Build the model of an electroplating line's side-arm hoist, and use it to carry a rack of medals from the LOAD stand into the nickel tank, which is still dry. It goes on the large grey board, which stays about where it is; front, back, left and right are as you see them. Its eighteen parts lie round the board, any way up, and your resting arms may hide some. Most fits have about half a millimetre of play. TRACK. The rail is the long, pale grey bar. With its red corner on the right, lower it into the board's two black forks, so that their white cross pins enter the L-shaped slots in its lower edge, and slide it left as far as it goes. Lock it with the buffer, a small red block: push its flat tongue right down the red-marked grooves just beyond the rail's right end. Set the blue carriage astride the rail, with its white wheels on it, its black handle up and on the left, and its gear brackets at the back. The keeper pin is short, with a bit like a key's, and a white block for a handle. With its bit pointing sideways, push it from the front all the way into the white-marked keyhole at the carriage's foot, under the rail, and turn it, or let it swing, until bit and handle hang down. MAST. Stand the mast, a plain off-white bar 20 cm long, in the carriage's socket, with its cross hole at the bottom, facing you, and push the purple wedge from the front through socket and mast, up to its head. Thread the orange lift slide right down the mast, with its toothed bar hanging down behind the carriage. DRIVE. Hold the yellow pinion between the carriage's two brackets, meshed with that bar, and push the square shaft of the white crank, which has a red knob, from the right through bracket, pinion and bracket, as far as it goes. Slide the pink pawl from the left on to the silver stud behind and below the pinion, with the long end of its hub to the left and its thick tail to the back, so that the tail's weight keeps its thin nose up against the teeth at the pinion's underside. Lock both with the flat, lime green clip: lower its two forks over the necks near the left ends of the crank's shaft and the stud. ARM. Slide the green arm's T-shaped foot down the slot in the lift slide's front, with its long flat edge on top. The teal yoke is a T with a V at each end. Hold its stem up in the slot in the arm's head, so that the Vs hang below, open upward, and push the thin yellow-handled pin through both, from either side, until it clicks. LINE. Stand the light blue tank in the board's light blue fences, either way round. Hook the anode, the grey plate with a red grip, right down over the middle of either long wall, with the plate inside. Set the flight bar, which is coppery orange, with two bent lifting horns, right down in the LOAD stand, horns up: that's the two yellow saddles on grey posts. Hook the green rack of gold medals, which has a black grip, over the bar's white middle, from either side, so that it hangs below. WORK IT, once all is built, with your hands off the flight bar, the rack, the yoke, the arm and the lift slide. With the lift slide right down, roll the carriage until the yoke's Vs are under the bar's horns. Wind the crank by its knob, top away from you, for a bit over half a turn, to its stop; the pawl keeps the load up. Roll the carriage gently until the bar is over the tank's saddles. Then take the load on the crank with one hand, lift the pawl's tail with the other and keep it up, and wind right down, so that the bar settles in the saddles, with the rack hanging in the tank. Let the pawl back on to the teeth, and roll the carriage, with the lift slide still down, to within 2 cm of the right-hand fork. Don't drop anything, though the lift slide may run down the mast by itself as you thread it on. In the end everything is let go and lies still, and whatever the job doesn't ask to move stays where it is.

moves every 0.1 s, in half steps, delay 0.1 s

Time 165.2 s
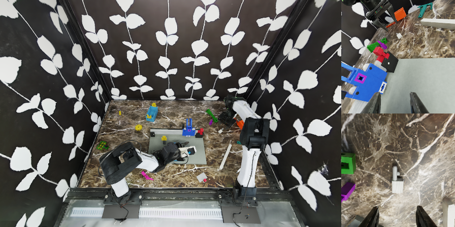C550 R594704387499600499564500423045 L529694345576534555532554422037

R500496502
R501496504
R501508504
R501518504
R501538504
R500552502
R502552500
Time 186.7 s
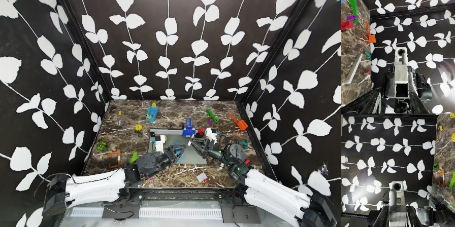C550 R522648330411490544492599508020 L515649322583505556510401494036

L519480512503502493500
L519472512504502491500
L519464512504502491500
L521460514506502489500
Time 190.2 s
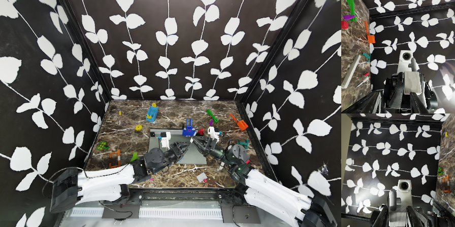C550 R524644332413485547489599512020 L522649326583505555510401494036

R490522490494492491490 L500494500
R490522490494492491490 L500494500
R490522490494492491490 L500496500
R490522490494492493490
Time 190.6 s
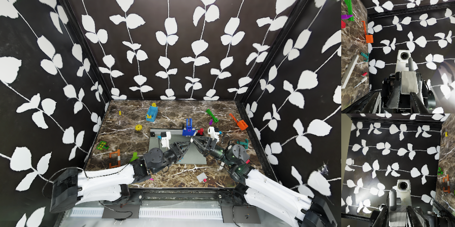C550 R524644332413485547489599511020 L522648326584503555508401493036

R490520490494492493490
R490520490494492493490 L498506502
R493512497497496495490 L497514503497496505500
R504502509 L497524503495496507500
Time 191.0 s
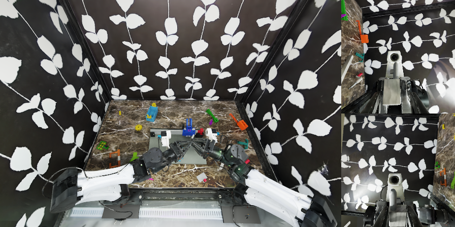C550 R522647329410489542491599508020 L522645326584500554505401491036

R504500507 L497522503497496507500
R504496507 L497520503497496507500
R504496507 L497518503497498505500
R504494507 L497516503
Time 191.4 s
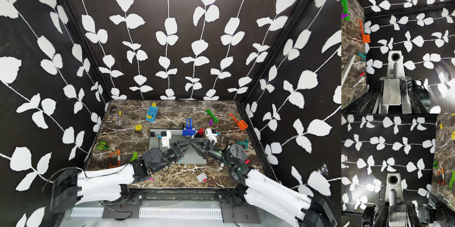C550 R522648329410490542493599507020 L522646326584501554507401492036

R504492507 L497514503
R504490507 L491510496
R505490505 L486508491
R505490505503504503490 L479506486
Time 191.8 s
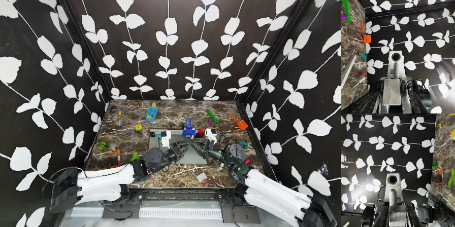C550 R522648329410491542493600507020 L522646326584502554507401492036

R506492509503506503490 L476504485500500500500
R504494511500508502490 L476502485
R506494511501508504490 L483504489
R506494511501508504490 L487504488
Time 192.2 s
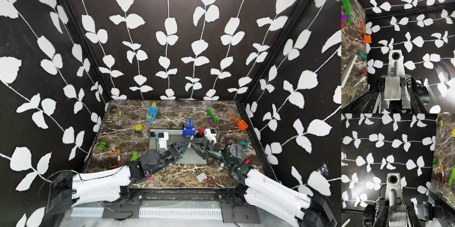C550 R522648329409491540493600507020 L519645325584501555506401492036

R506496509500506502490 L489508486
R502492502 L488516484497504507500
R502492498 L488524484498504509500
R502492498 L494534489496502511500
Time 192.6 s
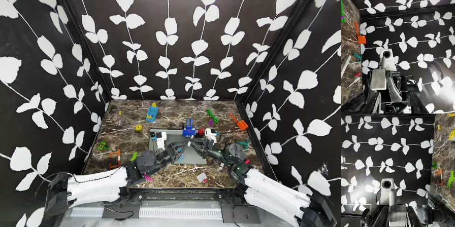C550 R522649330410492543494600506020 L517641323583496555502401490036

R502492498 L500542492495502513500
R501492496 L503544493495502515500
R499492494 L503544495495502515500
R499494496 L503544495495504515500
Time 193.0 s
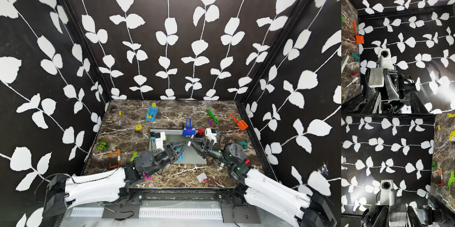C550 R522649330410491543493600507020 L516640322583495555501401490036

L503544495495504515500
L503536495495504513500
L502522498498502509500
L502510498
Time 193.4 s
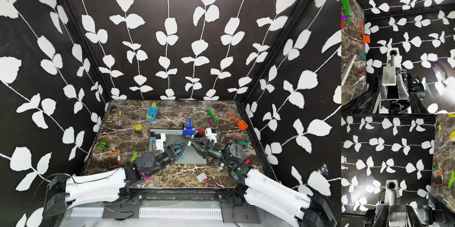C550 R522648330410491543493600507020 L516645322583501555506401492036

L502504498
hold
hold
hold
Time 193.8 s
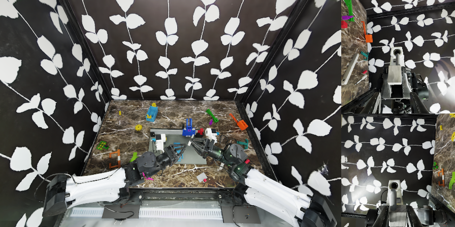C550 R522648330410490543493599508020 L516646322584502555508401492036

hold
hold
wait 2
L500498500500500498463
L500496500500500498463
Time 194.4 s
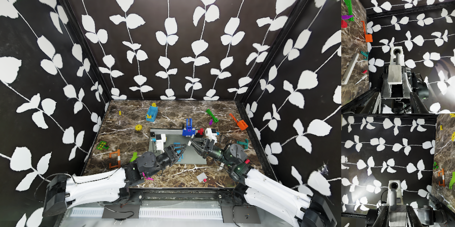C550 R522648330410490543492599507020 L516646322584502554508401492025

L500496500500500498486
L500496500
L500496500
L500496500
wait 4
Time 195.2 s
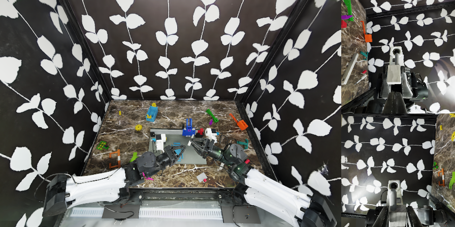C550 R522648330410490543493599507020 L516646322584502554507401492000

L500498500500500500540
L500500500500500500540
L500500500500500500539
L500500500500500500515
L500500500500500500507
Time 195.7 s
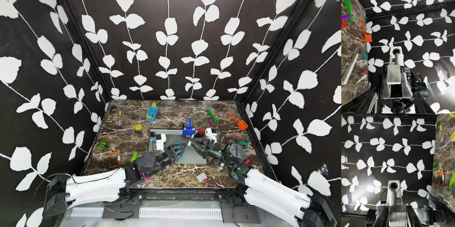C550 R522648330410490543493599507020 L516646322584502554507401492049

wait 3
L503502505
L508506510498498500500
L513510514
L516508515
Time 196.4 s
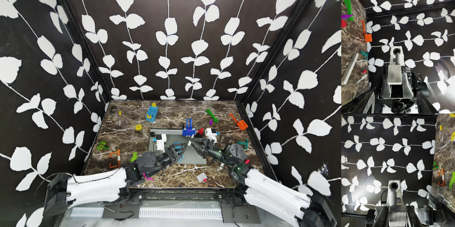C550 R522648330410490543493599507020 L517647322584502554508401492053

L514498515
L512492516
L511486514
L512482516
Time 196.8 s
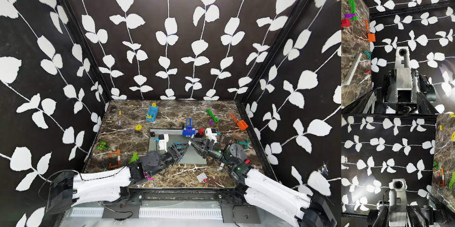C550 R522648330410490543493599507020 L519650324584505554510401493053

L514478515
L514474515501498494500
L511472512501498494500
L506474511501498494500
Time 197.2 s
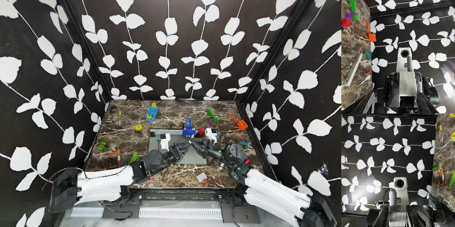C550 R522648330410490543493599507020 L521651325584505554510401494053

L502476510501498494500
L502478508
L502480508
L502480508
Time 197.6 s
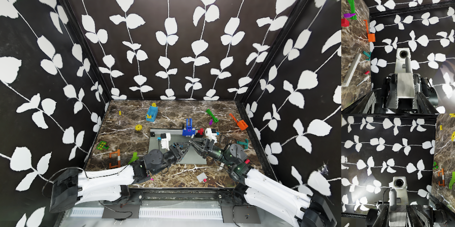C550 R522648330410490543493599507020 L521650325584505554510401494053

L501482506
L501490504
L500496502
hold
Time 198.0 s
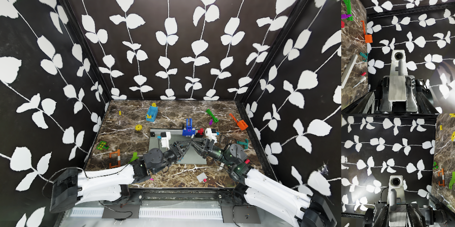C550 R522648330410490543493599507020 L522647326584503555507400493053

hold
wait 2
L500500500500500500460
L500500500500500500460
L500500500500500500466
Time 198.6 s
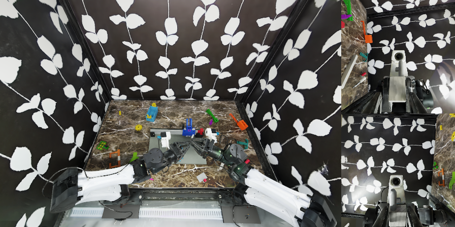C550 R522648330410490543492599507020 L522647326584503555507400493027

L500500500500500500479
L500500500500500500480
L500500500500500500480
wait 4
R500500500500500500514
R500500500500500500510
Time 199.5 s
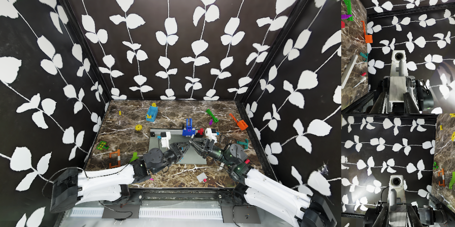C550 R522648330410490543492599507021 L522648326584503555508400493021

R500500500500500500508
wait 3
R509502496
R517502492
R526504486
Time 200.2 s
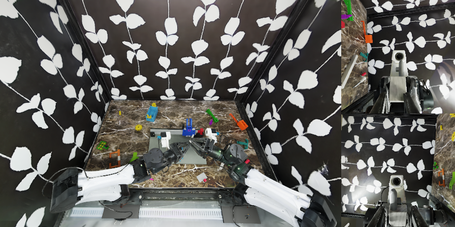C550 R523648330410490543492599508030 L522648326584503555508400493021

R529510483
R529514483
R525516482
R519520484495496495500
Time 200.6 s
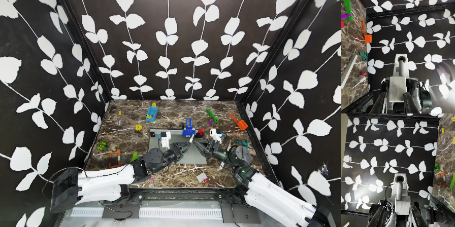C550 R528646329411487544491599510030 L522647326584502555507400493021

R515522484493496495500
R514522487493496495500
R514522489493498495500
R514520489493498497500
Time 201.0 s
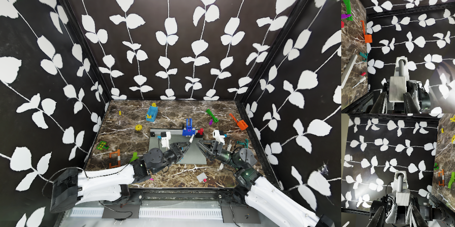C550 R531646327411487544491599511030 L522647326584502555507400493021

R510518490493496497500
R505518495493496497500
R501518496493496497500
R499516494493496497500
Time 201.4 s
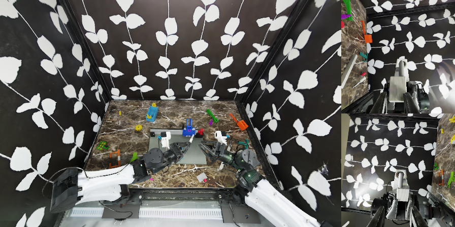C550 R533646326411487544491599511030 L522647326584502555507400493021

R499514496493498497500
R499512496
R500510498
R500506498
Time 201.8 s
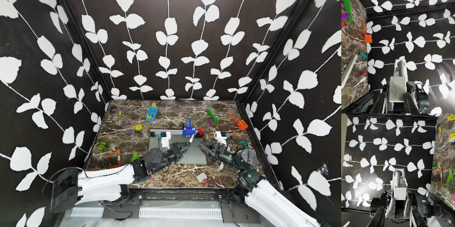C550 R533648325411489544492599509030 L522647326584502555507400493021

R500504500
hold
hold
hold
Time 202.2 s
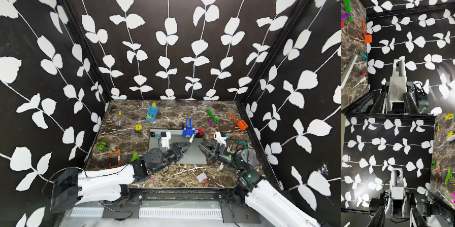C550 R533649325411490543492599508030 L522647326584502555507400493021

R510502500 L503506503501498504490
R521508502500502498500 L506512509500496508490
R532524516496508491500 L514528517502492518490
R534538525490510484500 L520536526504488526490
R535556539483514479500 L524546534505484534490
